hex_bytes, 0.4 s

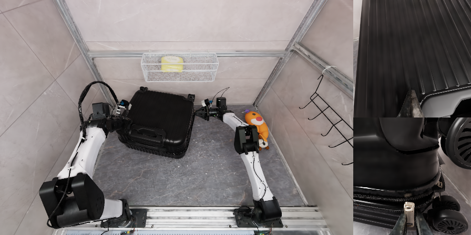R 128 712 634, -99 10 5, 5 2 100, 13. L -250 576 450, 31 69 66, 92 -2 -40, 0. Camera 802, 0 77 64, 100 0 0

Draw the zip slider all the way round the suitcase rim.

7F082C8407D8806806DCE7FD8097FE800800800FFF
